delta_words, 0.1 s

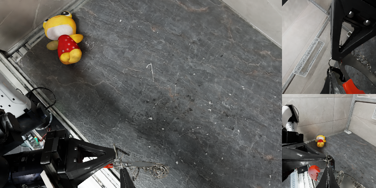R -24 391 -35, -30 24 92, 95 -1 31, 1. L -59 403 -1, 99 1 16, 8 82 -57, 2. Camera 750, 0 97 26, 100 0 0

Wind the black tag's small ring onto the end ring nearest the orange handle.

R right 11 up 11 away 6 tipaway 2 cw 3 tipleft 1 close 1 L left 1 up 5 near 2 tipnear 2 ccw 3 tipright 6 close 2
